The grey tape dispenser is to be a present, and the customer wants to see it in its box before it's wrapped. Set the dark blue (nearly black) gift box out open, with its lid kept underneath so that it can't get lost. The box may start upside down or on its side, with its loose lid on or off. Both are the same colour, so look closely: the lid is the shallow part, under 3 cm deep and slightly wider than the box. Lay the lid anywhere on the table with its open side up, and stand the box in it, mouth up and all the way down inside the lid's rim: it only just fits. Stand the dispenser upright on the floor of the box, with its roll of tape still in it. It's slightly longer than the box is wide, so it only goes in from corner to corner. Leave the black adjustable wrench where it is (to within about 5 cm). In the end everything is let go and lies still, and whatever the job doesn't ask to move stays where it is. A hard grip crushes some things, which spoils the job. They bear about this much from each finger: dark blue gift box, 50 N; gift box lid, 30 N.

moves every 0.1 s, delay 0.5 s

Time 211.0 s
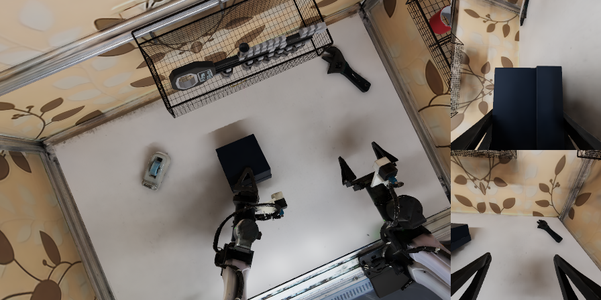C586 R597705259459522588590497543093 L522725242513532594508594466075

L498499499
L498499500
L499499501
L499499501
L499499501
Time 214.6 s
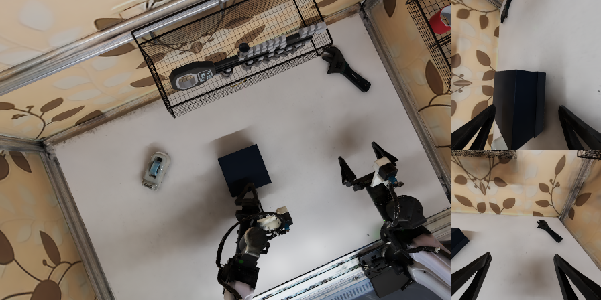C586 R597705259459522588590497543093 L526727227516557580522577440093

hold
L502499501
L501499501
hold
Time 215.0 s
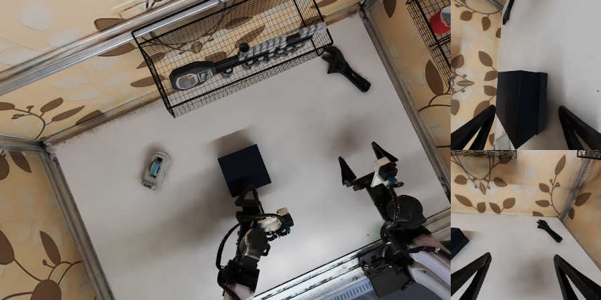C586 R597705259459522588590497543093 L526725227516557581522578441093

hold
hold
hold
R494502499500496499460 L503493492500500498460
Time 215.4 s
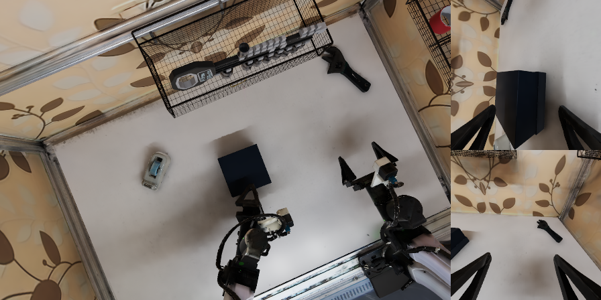C586 R597705259459522588590497543093 L526725227516558580521577440093

R489505499500491499460 L506487483499501497460
R481508498499485498465 L506483476497502494466
R475506498501481498486 L504485473495502492487
R469502498503477499493 L497493477491503489492
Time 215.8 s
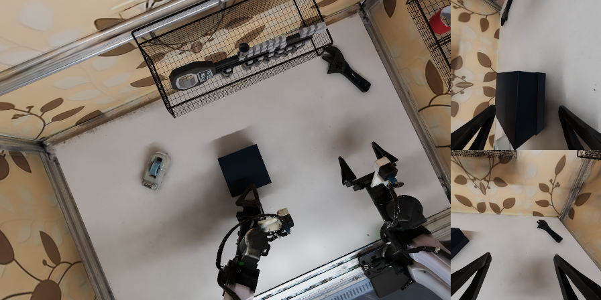C586 R597705259459522588590497543093 L526725227517558580520577440093

R465497500505474499500 L493501480487504487500
R464494501506473500500 L487508488485506485500
R463493500506472500500 L482510493484506483500
R463497497505471500500 L483509498484508481500
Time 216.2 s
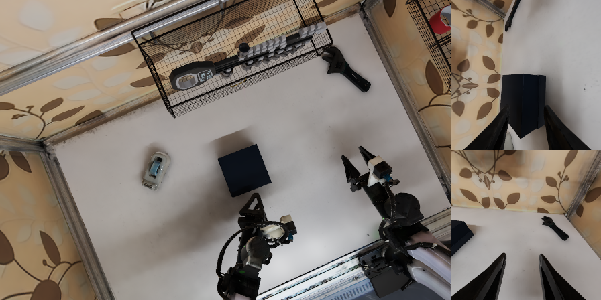C586 R595710259452527584586497550044 L528719223521555581521578441045

R463499496505471499500 L487504501485510479500
R464502495504471499500 L489503504485511478500
R465503494503471498500 L490506501484511478500
R466507493502471498500 L490508499484512478500
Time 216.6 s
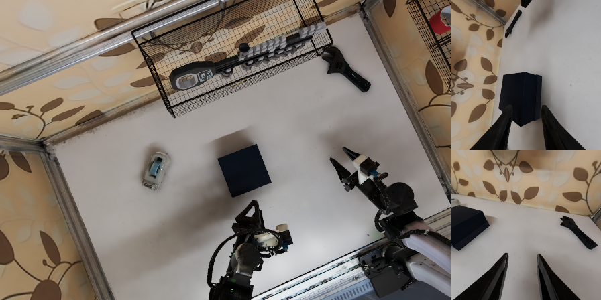C586 R586714260435531570573497568041 L525716219531558575528570435041

R467512491500471497500 L490507497484512478500
R468516489498471496500 L489506497484512478500
R469517487498471496500 L489505496484512478500
R469516485497471496500 L489505496484513477500
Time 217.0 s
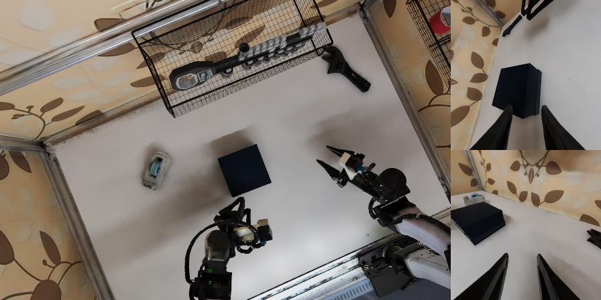C586 R575716261419530551552495585041 L517715221545559567536557426041

R468518483496470496500 L489506494484513477500
R469520482495470495500 L488511496484512477500
R471520481495470495500 L489514497485511478500
R473521479494471495500 L489521502486509480500
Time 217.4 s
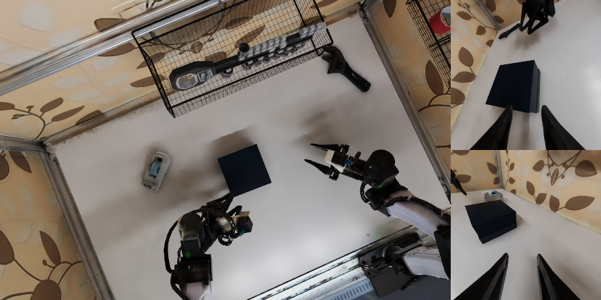C586 R564718263410531530529493595041 L510714224560557556540540417041

R476520478493473495500 L490524504488507483500
R484518478493478496500 L493521501490506486500
R490515479492482497500 L495519500491504488500
R494512480492485497500 L496516500493503490500
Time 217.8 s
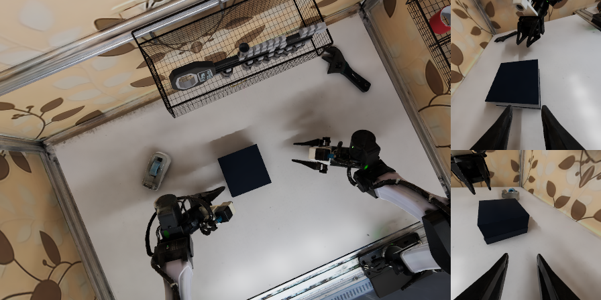C586 R553721264406534506504491600041 L503715227574550544538524410041

R494510482493487498500 L496515501494502491500
R494507483493488498500 L496515500494501492500
R496506483493490499500 L496514499494501492500
R497506485493491499500 L497513499494501492500
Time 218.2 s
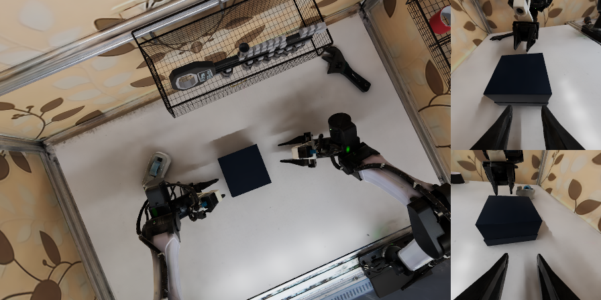C586 R543725264408538486481491598041 L499721232582545536534513407041

R497505485492492499500 L497512499494500493500
R496504486492492499500 L497512498493500493500
R496504486493492499500 L497512498493500493500
R498503486493493500500 L497511498494500493500
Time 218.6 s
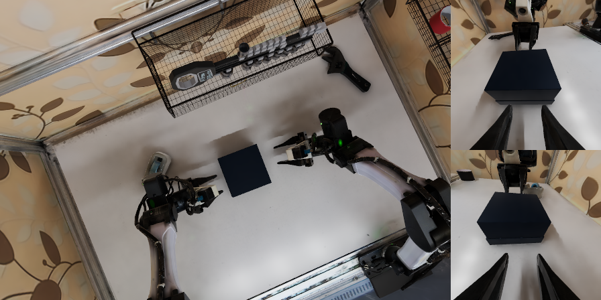C586 R540727263411540477472492596041 L497724235583543534532512406041

R499503486493494500500 L498510495494500493500
R501502487492495500500 L499508492494500493500
R500501488493496500500 L500507493494500493500
R500500489493496500500 L500506493494500493500
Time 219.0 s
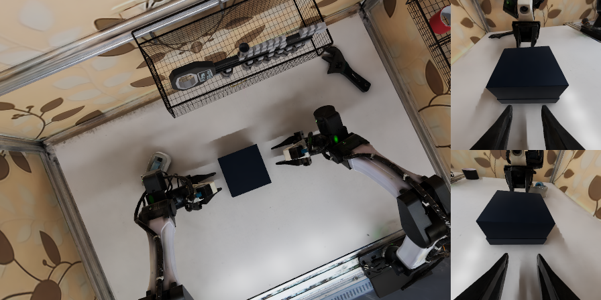C586 R538728262413541473467493594041 L496726237584543534532511406041

R500500489493497500500 L500506493494500493500
R500500490494497500500 L500506493494500494500
R500501492495498500500 L500504495496500496500
R500500496497499500500 L501500498
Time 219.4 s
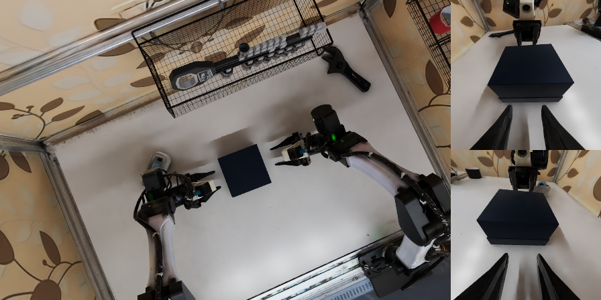C586 R538728262414541471465493593041 L496727237584543533532511406041

hold
hold
hold
hold
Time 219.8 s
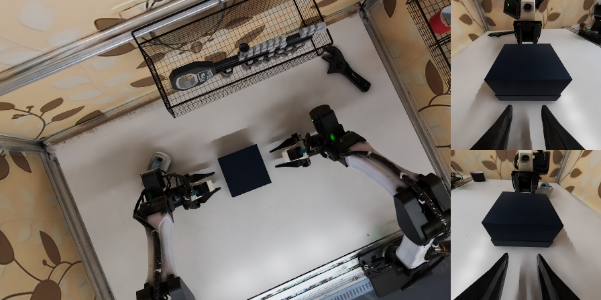C586 R538729260414540467463497593041 L495729236586540532532505406041

hold
R495500499 L504500502
R491500497 L508500504
R487500496 L512500505
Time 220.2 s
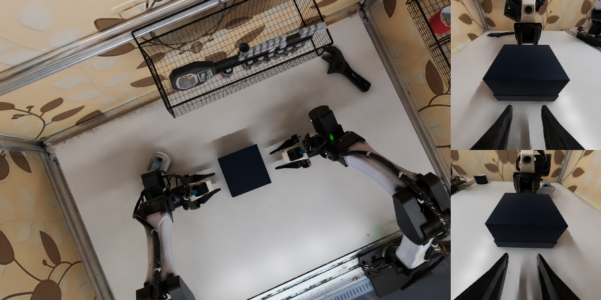C586 R538729259415539465462499592041 L496729236587539531532504405041

R486501496 L514500505
R488502498 L515501503
R491503500 L514501502
R492504501500503499500 L512499502
R494505501500503498500 L509498502
R494506501501503498500 L510498502
R493507500501503498500 L511496503
